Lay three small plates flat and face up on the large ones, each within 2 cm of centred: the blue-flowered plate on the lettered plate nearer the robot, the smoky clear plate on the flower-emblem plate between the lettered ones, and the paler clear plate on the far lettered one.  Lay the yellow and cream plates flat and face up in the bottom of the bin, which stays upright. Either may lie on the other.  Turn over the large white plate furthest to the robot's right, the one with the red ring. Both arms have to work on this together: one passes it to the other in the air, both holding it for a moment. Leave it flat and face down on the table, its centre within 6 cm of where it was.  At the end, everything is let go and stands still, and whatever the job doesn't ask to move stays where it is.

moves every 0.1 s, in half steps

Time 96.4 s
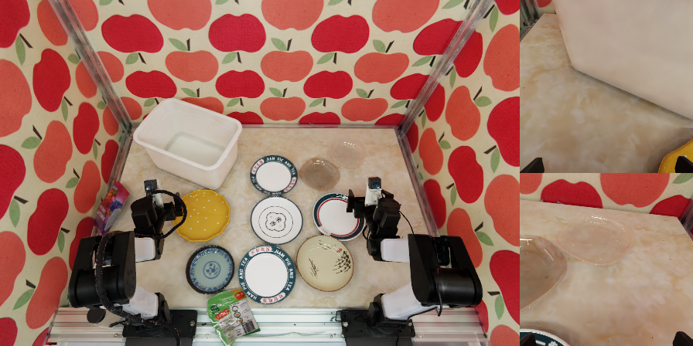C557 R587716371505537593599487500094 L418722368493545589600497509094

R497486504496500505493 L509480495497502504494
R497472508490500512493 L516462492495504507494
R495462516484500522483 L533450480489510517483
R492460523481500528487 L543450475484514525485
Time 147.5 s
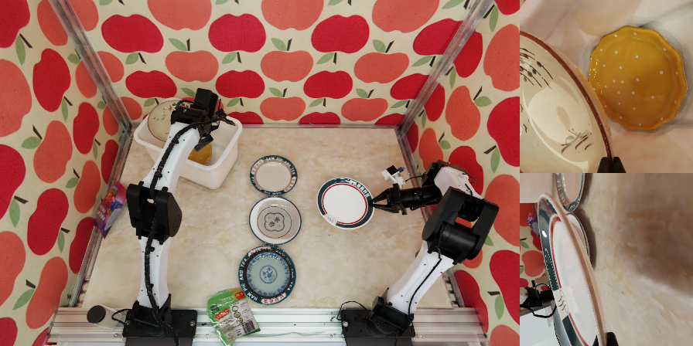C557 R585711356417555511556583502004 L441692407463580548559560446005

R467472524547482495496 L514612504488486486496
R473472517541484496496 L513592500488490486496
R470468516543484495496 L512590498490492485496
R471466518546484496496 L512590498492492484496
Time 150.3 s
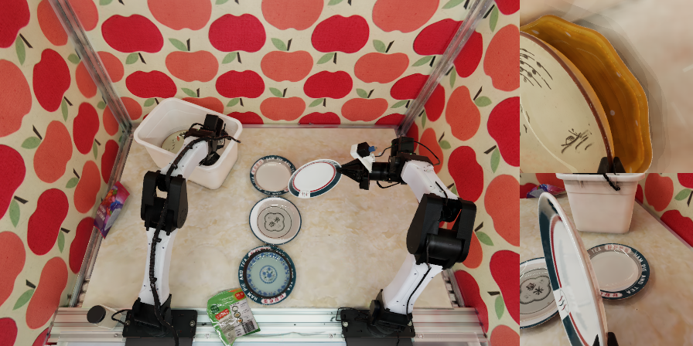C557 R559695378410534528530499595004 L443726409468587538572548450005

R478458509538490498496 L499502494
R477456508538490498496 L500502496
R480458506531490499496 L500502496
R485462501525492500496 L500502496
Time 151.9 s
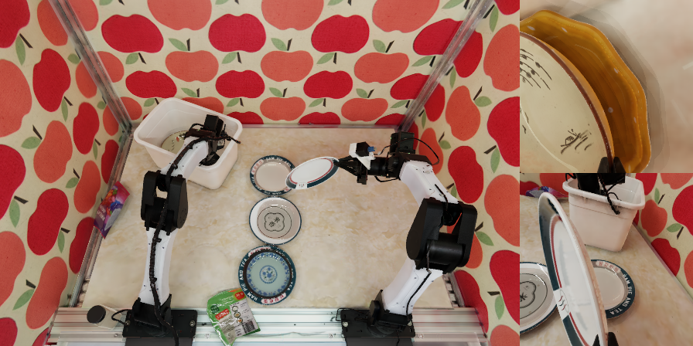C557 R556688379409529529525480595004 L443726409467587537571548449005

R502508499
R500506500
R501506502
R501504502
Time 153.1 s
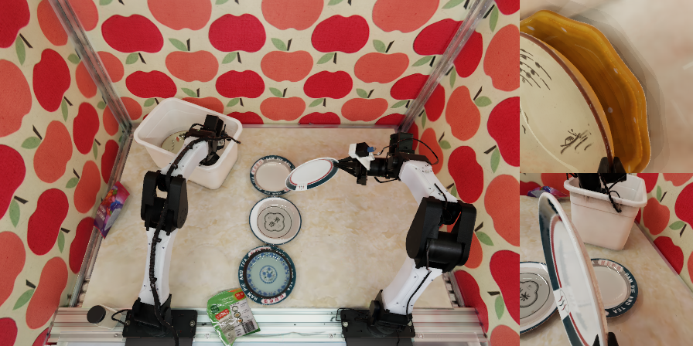C557 R556689379409529529524482595004 L443726409467587537571548449004

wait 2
L498496501500500500514
L496496502500500500507
L500488500500500500515
L503478496498500501508
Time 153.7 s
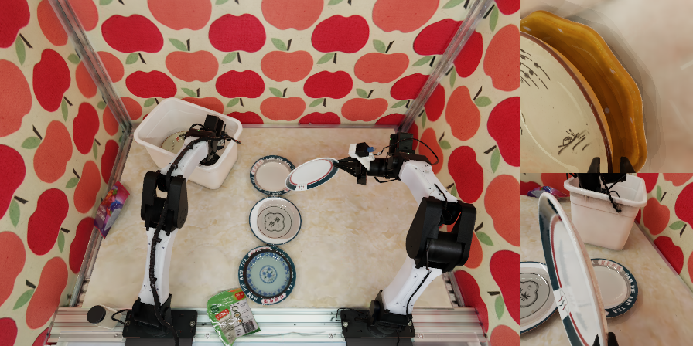C557 R556689379409529529524482595004 L443727408468588536572547448019

L504468495500500500506
L508456498
L508424503507502496500
L510396506511504492500
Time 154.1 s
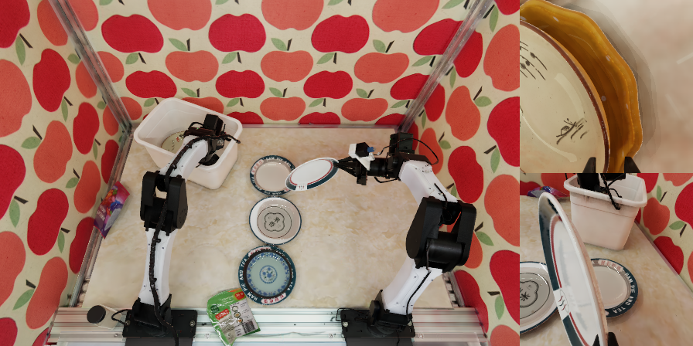C557 R556689379409529529524482595004 L443725406468589533572545447021

L518368500516508483500
L525352491518510475500
L541356474519514467500
L553366463522518464500
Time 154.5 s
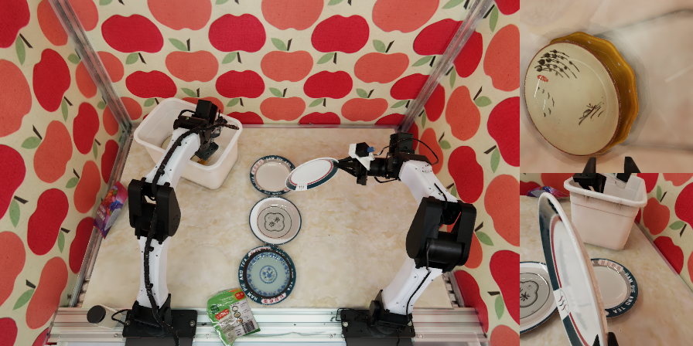C557 R556689379409529529524482595004 L448702404483589543576540449021

L565390448523520463505
L575414440523522463505
L584438449524522465506
L588450460527520465500
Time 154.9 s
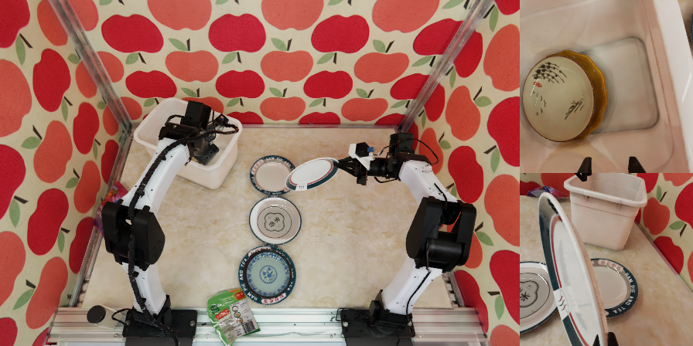C557 R556689379409529529524482595004 L456689391502586551577531445028

L576458476527516470500
L572462478528514472500
L572462478530514471500
L571462476529512473500
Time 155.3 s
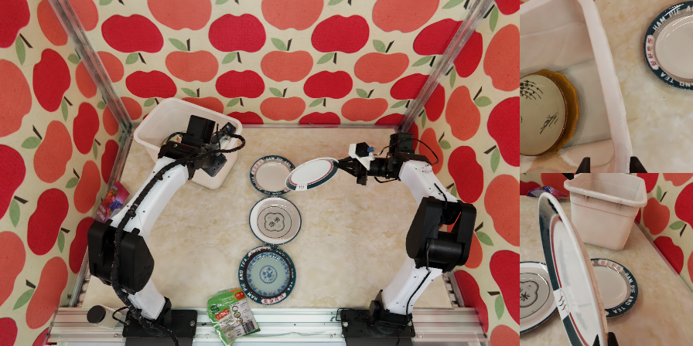C557 R556689379409529529524482595004 L466687382517580558577526442029

L577462475532514472507
L579462474534512471507
L576466476532512472500
L578464477532512472500
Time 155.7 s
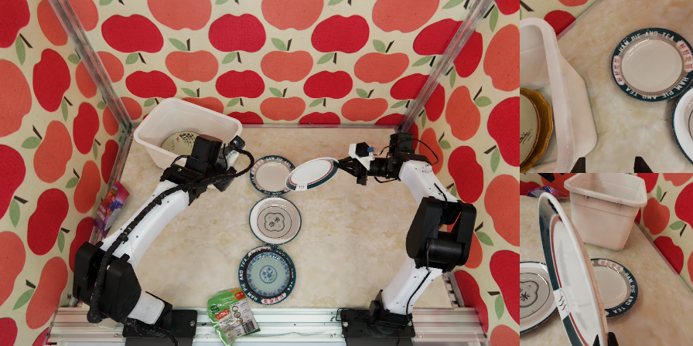C557 R556689379409529529524482595004 L477686373530571563576523439036

L579462479535512468500
L578466477533512469500
L581466478533512469508
L585462480535510468508
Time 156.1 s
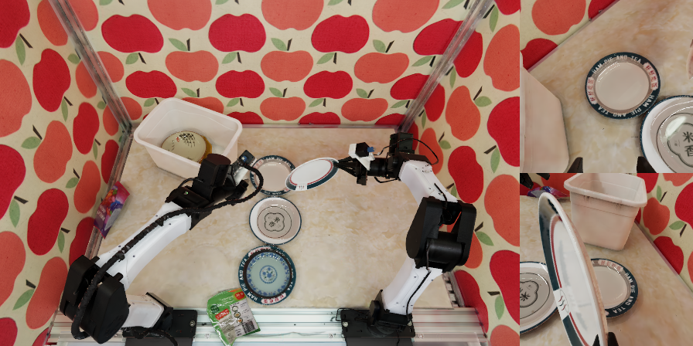C557 R556689379409529529524482595004 L486686365541562567574520436039

L581462482535510468500
L583464486535508468500
L585464494537506467500
L582464497536504470500
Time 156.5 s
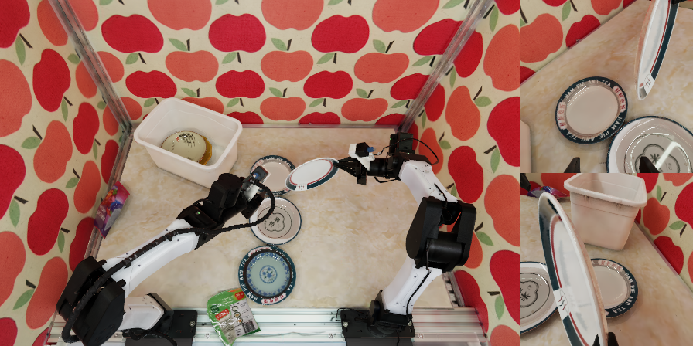C557 R556689379409529529524482595004 L501687357556547568570517430043

L585472516532502472500
L584482535530500475500
L561488538522496482500
L547486545518494486500
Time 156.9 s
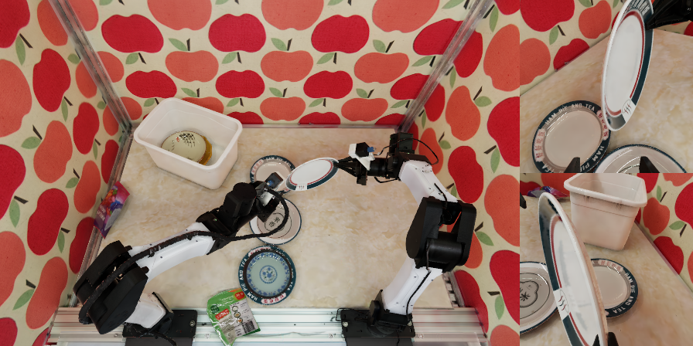C557 R556689379409529529524482595004 L512689358562537569569517429043

L539476552516494487500
L536476551515494490500
L536478551513494491500
L531476547514496493500
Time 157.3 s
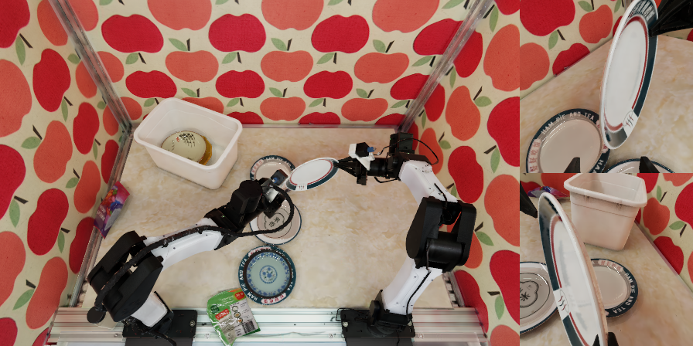C557 R556689379409529529524482595004 L516691362562535570569516430043

L530476548514496493500
L523478540512496493500
L522478533511496494500
L522478533511496494500
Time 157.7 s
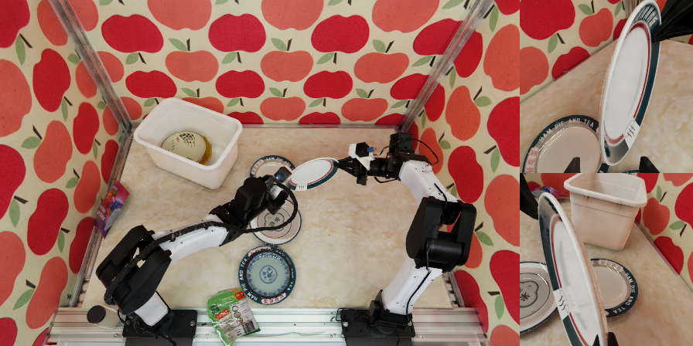C557 R556689379409529529524482595004 L518691364563534570570516430043

L523480535511496494500
L520484534511496494500
L520486533509496495489
L518484534511496494489
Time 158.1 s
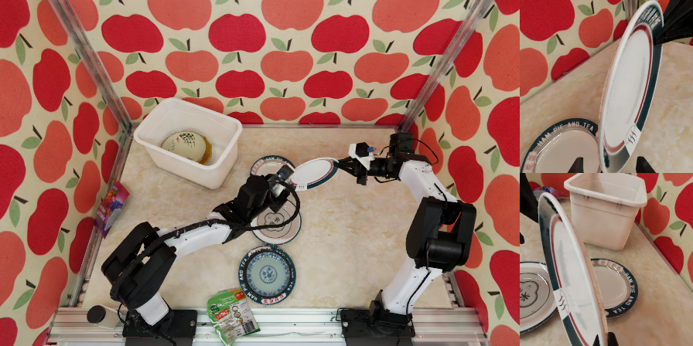C557 R556689379409529529524482595004 L520691366563534570570516430036

L517480532511496494494
L514480527511496494500
L511480526510496497500
L511480526510496497500
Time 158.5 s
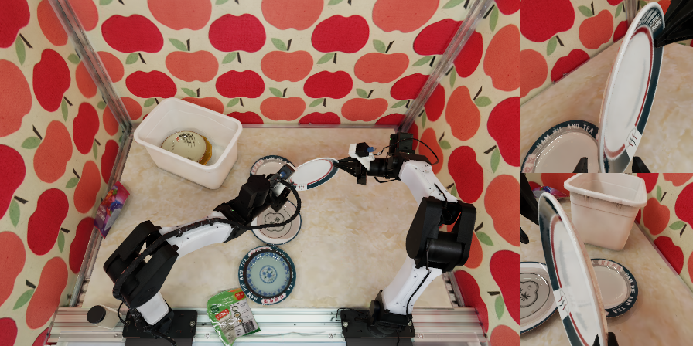C557 R556689379409529529524482595004 L521691367563533570570516430033

L511480526509496495500
L510484524510496497500
L506488520508496498500
L500492513506496499500
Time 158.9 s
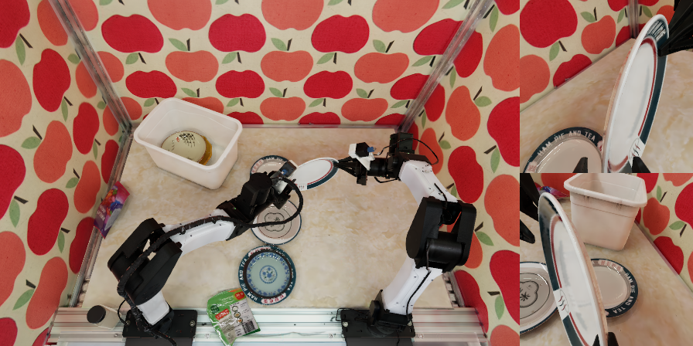C557 R556689379409529529524482595004 L522690369562531572571517431033

L500492509
L500494504
hold
hold
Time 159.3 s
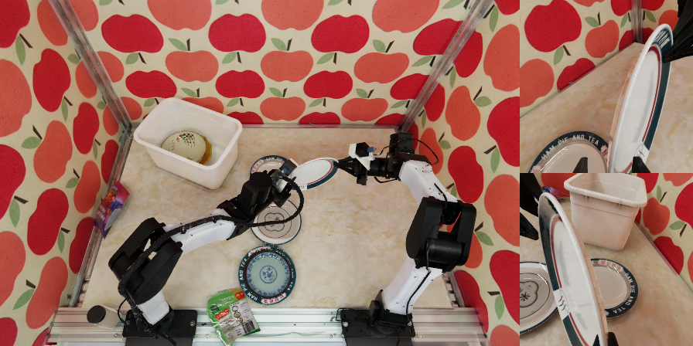C557 R556689379409529529524482595004 L522689370562529573572518432033

hold
hold
L500504500500502500477
L501504502500502500477
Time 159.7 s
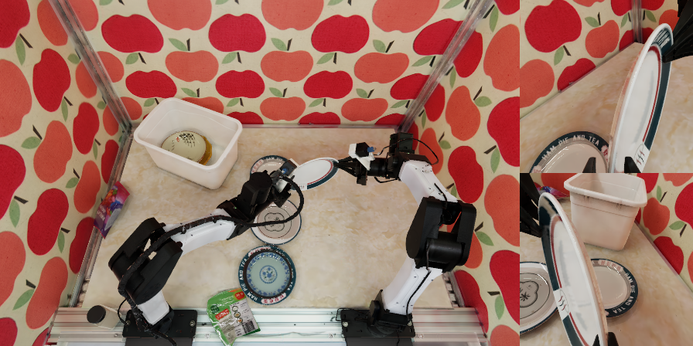C557 R556689379409529529524482595004 L522689370562529573571518432022

L501504502500502500479
L503504501498502501490
hold
hold
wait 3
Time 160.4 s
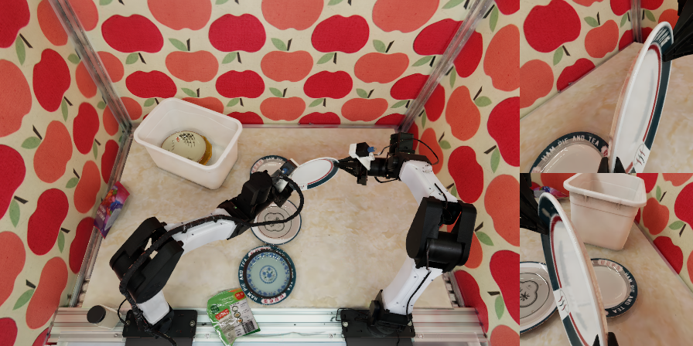C557 R556689379409529529524482595004 L522689370562529573571518432004

hold
hold
hold
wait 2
R500500500499500498520
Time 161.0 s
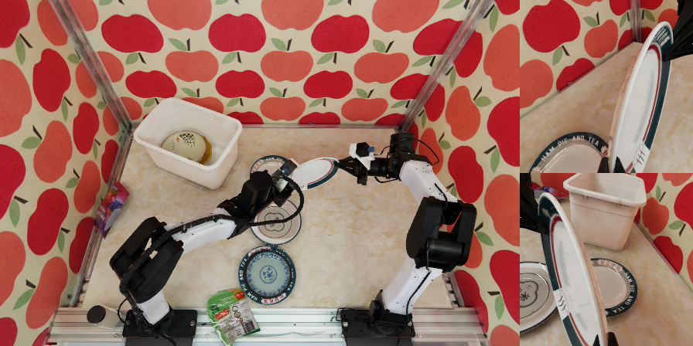C557 R557689379409529529525483595007 L522689370562529573571518432004

R502500499499500498520
R513498495499502498527
R526502493500502496513 L503484501504500495497
R545498487500502496510 L504474503507500492497
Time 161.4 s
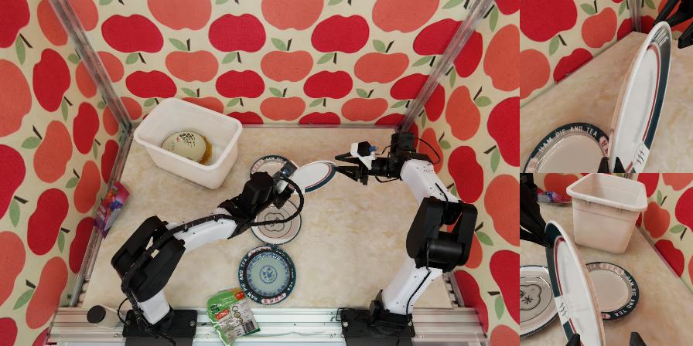C557 R557687378408527528524483596036 L522693370561534572570518431004

R563492482 L504474503507500492497
R576492473497502495500 L512458501516500492497
R580496462494500497500 L518446500523502492497
R558502460491498496500 L517448498521502493497
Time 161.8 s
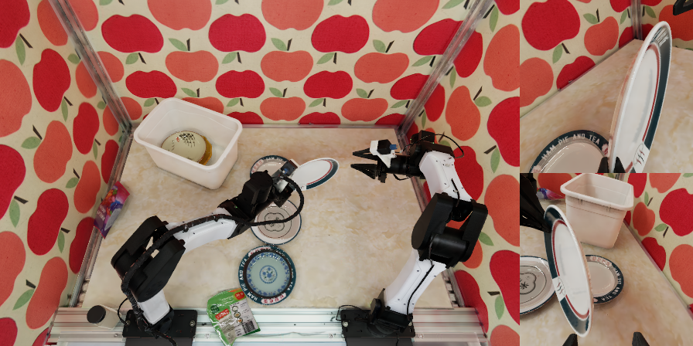C557 R570682378409527532527478594039 L522690371562529573571520432004

R556498457487508498500 L523460492526504502497
R558490456483518498500 L530470484529504507497
R547488464485516497500 L527478483525504509497
R547478469486526494500 L533488480528504515497
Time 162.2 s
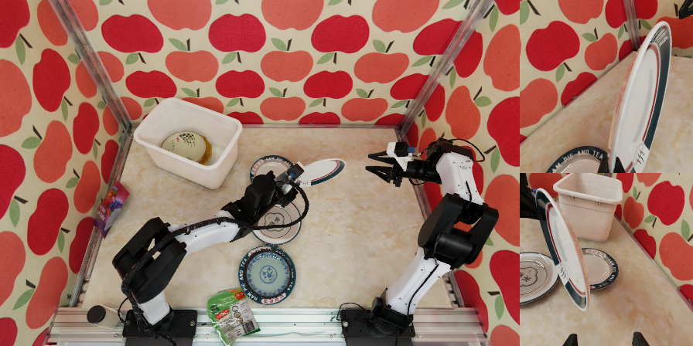C557 R580681375412527538535482592039 L526685368564522574568530433004

R544476472481532494500 L534500480532504522497
R547476477478540493500 L542506476537506528497
R551476489480544492500 L544506472541506530497
R554486496477548492500 L544504472544506531497
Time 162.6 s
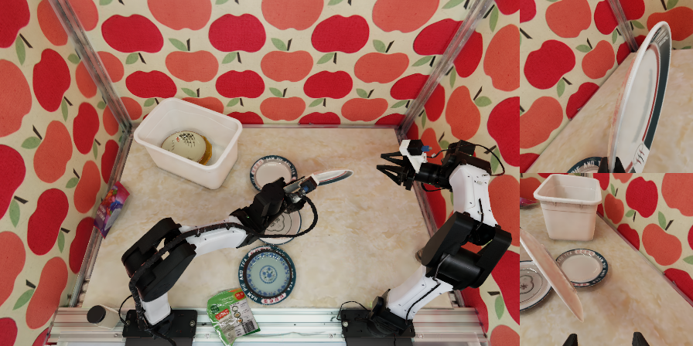C557 R586674371419529551550489586039 L533687364564519574559549436004

R554492503476552492500 L541500474545506530497
R554492508476554492500 L541500474545506530497
R555492510478556493500 L541498474546506528497
R556490511480558492500 L541498474546506528497
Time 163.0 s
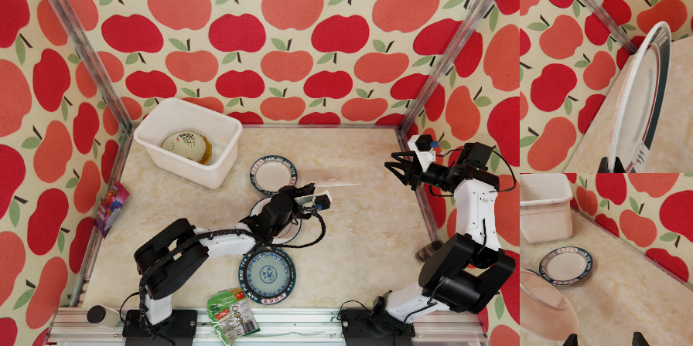C557 R591670371431534564567497574039 L539689360566514574547569445004

R556492511483558493500 L542498473546506528497
R552492513485554492500 L542498473546504528497
R551496511487550493500 L542496473546504528497
R544502511491538491500 L542496473548506527497
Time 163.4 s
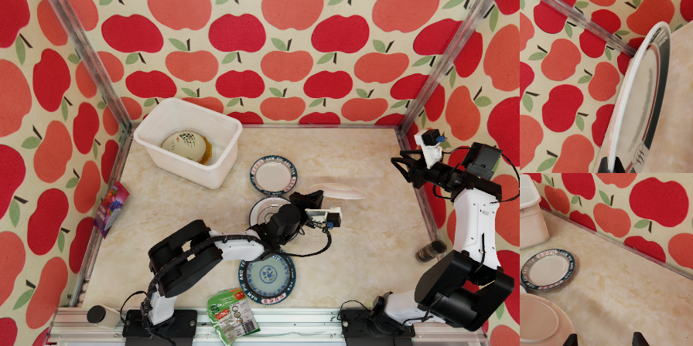C557 R595667371445539574580502559039 L546691355568509573532586459004

R536508508494528492500 L542496473548506527497
R528510506495520491500 L542502473546506528497
R524508503499516489500 L542508473546506528497
R522508502499514489500 L541522471544506529497
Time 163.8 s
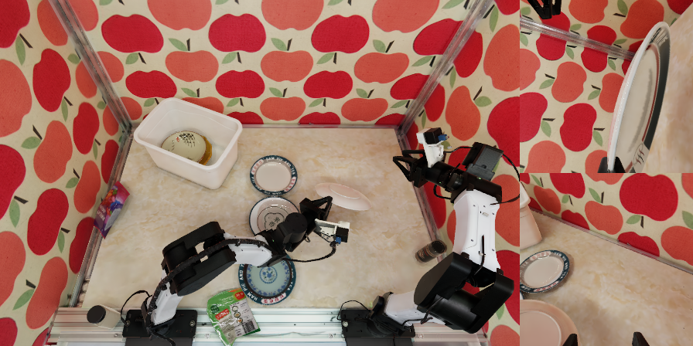C557 R596668372448540575583504555039 L551694352570505571518595475004

R522508502501512488500 L540534472544506529497
R519506501502510490500 L533550476536506526497
R514502501501508493500 L525554480530504523497
R510500502500506496500 L519544485524504515497
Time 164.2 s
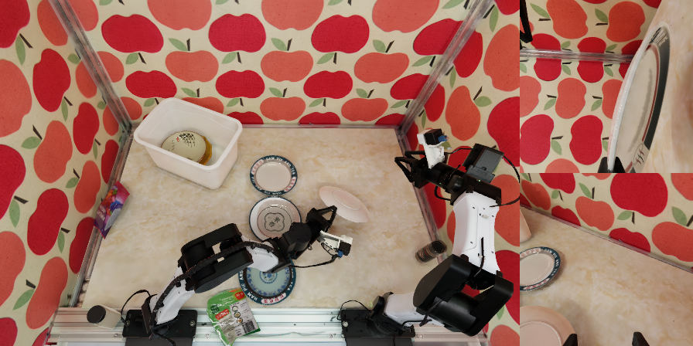C557 R598669372453542577586501552039 L556703349573504568502600491004

R505500502 L514532488517502507497
L511522490512502501497
L509516491506502499497
L509514491
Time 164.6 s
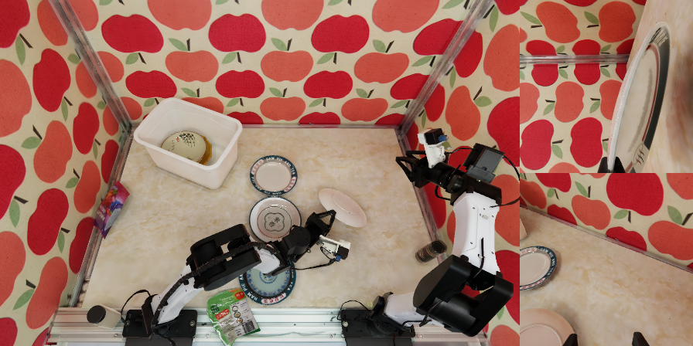C557 R599669372455543578586500550039 L557710348573504568497600497004

L508510489
L506512490
L506516490
L506520490
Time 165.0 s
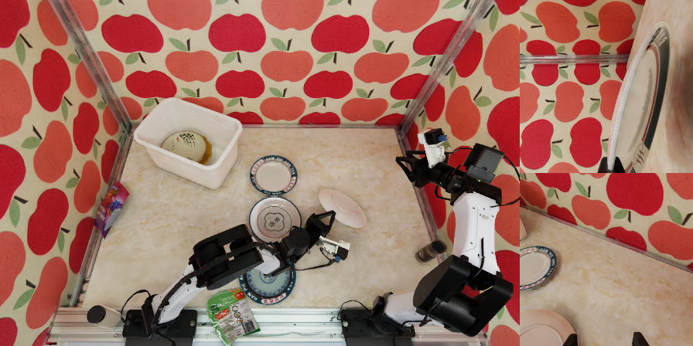C557 R599669372455543578586500550039 L557711348573503568498600498004

L506522490501502502497
L506518490
L506510490
L506506490
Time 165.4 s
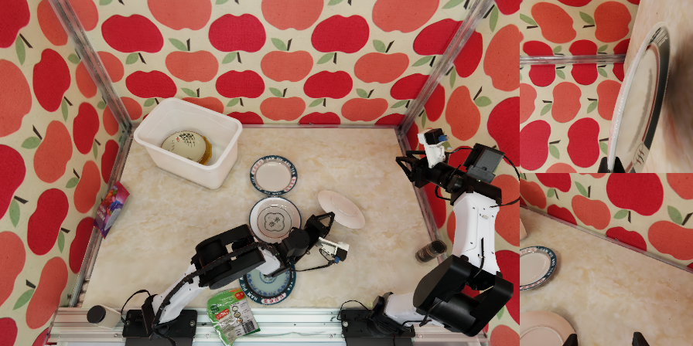C557 R599669372455543578586500550039 L557713348573504568497600498004

L506504490
L506506490
L506506490
L506506490
L503504494
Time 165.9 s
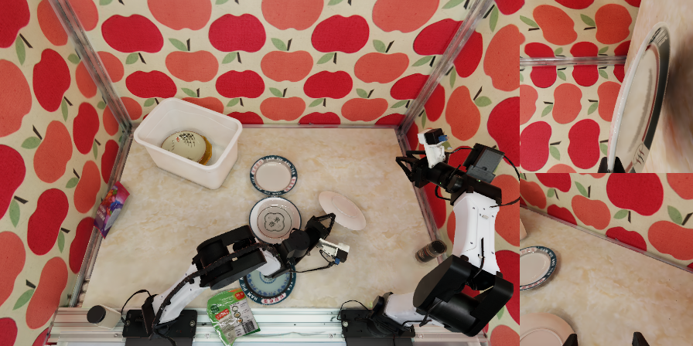C557 R599669372455543578586500550039 L557714347574503568497600498004

L501502497
hold
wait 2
L501496502496498502517
L502492504496498505517
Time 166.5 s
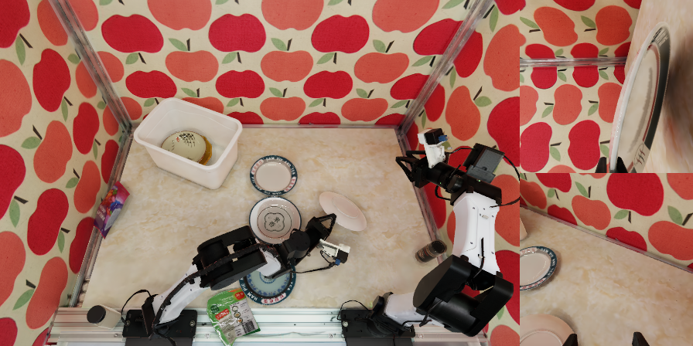C557 R599669372454543578586500550039 L558713347574503567498600498013

L498496501494498506527
L494504497489498510514
L489518492486498516519
L485528490481500519513
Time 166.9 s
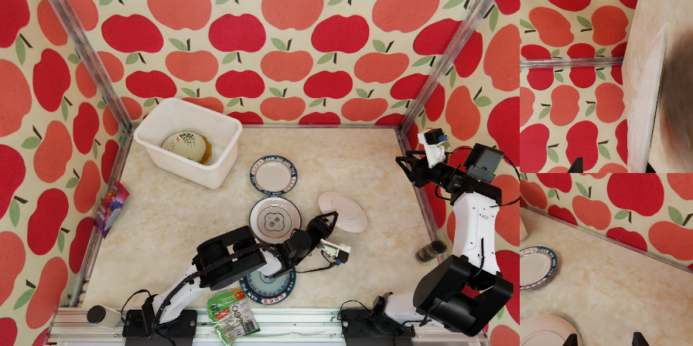C557 R599669372454542578586500551039 L558714347574506567495600497042

L484538491478500523517
L481552490473498526511
L481564490470498529509
L481568490469498532500
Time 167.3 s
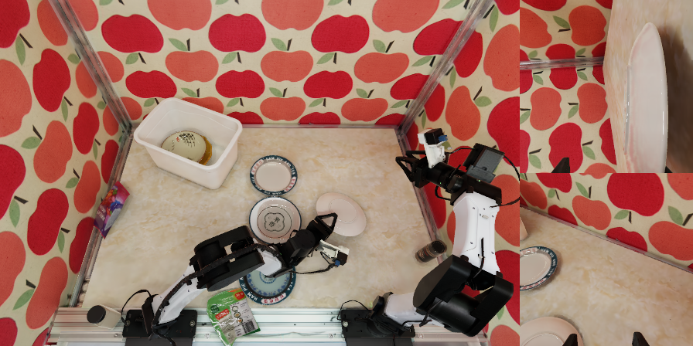C557 R599669372454542578586500551039 L557721346572519566485598488058

L484562491469500532500
L487550493470500529500
L493532495472500524500
L494524497475500522500
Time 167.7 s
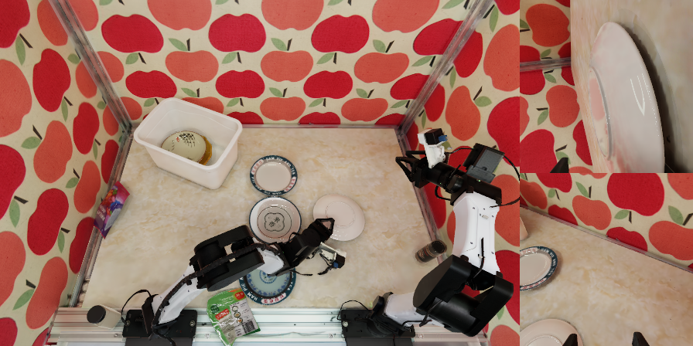C557 R599669372454543578586500551039 L557730346568536564472593477059

L493514495471500527500
L492508493467500531500
L482508487462500536500
L470510482461500537500
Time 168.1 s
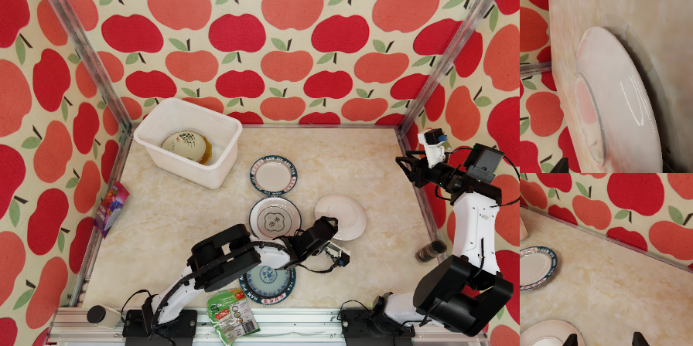C557 R599669372454543578586500551039 L559730345564549559463587468059

L457512475464500535500
L448514471469498532500
L440504464475498525500
L438488460479498520500
